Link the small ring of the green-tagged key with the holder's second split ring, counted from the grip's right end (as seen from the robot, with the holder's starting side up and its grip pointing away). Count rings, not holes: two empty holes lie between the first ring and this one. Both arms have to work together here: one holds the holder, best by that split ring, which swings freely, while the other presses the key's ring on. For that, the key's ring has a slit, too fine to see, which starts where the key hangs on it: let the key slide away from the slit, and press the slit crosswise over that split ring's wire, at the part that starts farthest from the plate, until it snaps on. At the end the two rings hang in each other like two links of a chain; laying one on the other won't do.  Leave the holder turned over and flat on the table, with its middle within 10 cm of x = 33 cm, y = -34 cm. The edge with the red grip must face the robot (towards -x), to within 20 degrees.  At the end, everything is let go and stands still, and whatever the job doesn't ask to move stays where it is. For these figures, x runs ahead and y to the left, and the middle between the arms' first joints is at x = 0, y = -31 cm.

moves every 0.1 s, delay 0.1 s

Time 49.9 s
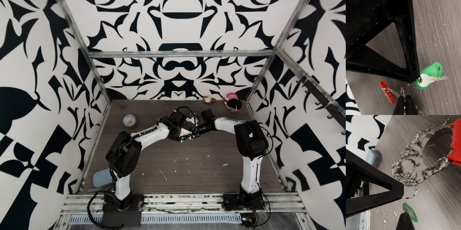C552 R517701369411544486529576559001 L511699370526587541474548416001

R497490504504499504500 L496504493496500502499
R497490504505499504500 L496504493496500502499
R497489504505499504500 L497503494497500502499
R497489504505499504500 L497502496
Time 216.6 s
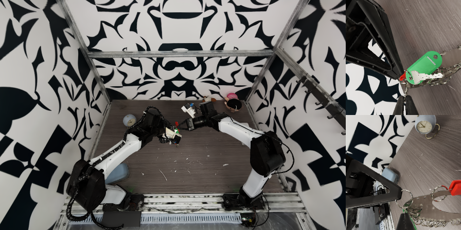C552 R506671365408540499533576556001 L499671365557560556462580452001

R501502500 L498501501
R501502500 L498501501
R501502500 L498501501
R501502500 L498501501
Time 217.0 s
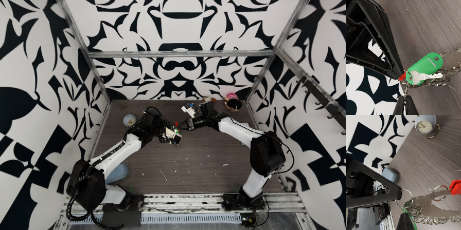C552 R506671365408540499533576556001 L499671365557560556462580452001

R501502500 L498501501
R500502500 L498501501
R500502500
R501502500
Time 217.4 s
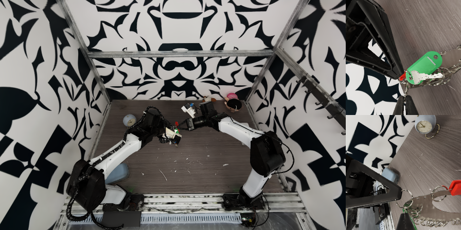C552 R506671365408540499533576556001 L499671365557560556462580452001

R501502500
hold
hold
R501502500
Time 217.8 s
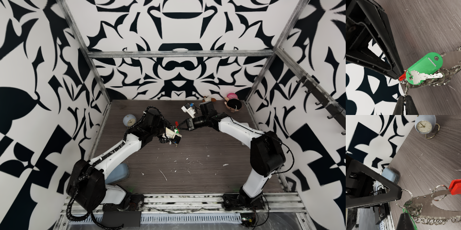C552 R506671365408540499533576556001 L499671365557560556462580452001

hold
hold
hold
hold
hold
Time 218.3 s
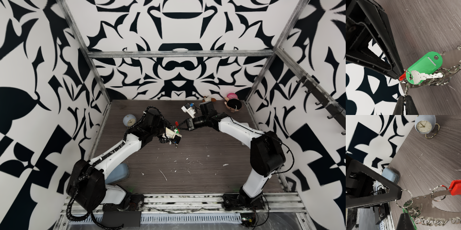C552 R506671365409540499533576556001 L499671365557560556462580452001

hold
hold
hold
hold
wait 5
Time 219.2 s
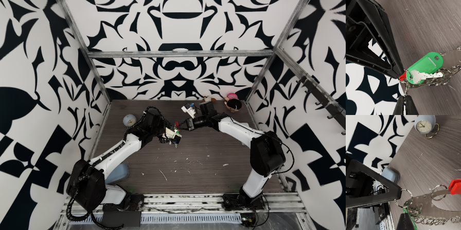C552 R506671365409541499533576556001 L499671365557560556462580452001

hold
hold
hold
R500498501
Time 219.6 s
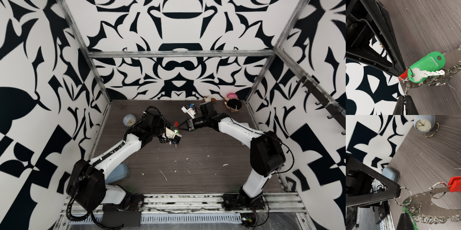C552 R507672365409541499533576555001 L499671365557560556462579452001

hold
R501499500
R503499499
R505499497
R506499495
R505497495502502502500 L501500499499502499499
R504494497504505504500 L501499499499502498499
R502490500507508507500 L502500499498504497499
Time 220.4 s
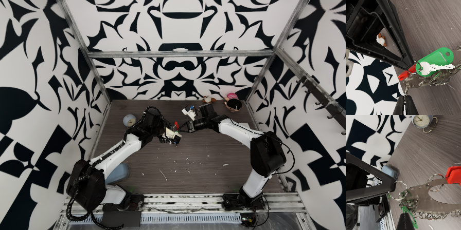C552 R508675363409542498535577553001 L499671364557560556462579452001

R500485503509510510500 L501500500497504497499
R498481505511512513500 L500500501496504496499
R497479507512513514500 L500501501495505496499
R495477507513514515500 L501500501495506496499
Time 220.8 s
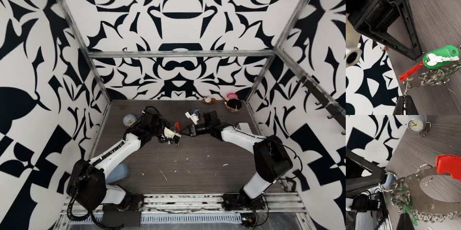C552 R510678361408538509537578551001 L499671364561560552464580452001

R494474508514515516500 L501499501495506496499
R494473508515515517500 L502497501495506496499
R495471509515516518500 L502495500495507495499
R495469509515516518500 L502496499494507495499
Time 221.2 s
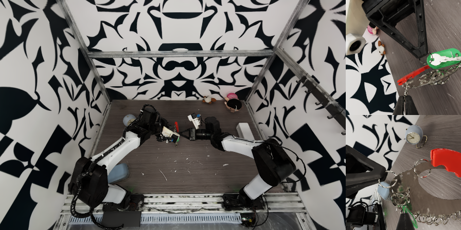C552 R510680360407529523537578550001 L499672365566559547465579450001

R496468509515516518500 L502497498494507496499
R496469509515515517500 L502499498494507496499
R497473509514515516500 L502499497494506496499
R498478509512514514500 L501499497494505497499
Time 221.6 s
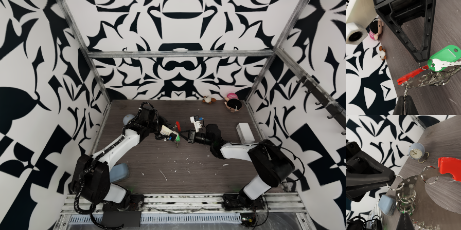C552 R508677360409516537535578552001 L500671365571557542466579449001

R499482508510513513500 L501499497494505497499
R501482508508509511500 L501498498495504498499
R501482507507506508500 L501498498496503499499
R501483506506504507500 L501499497497502500499
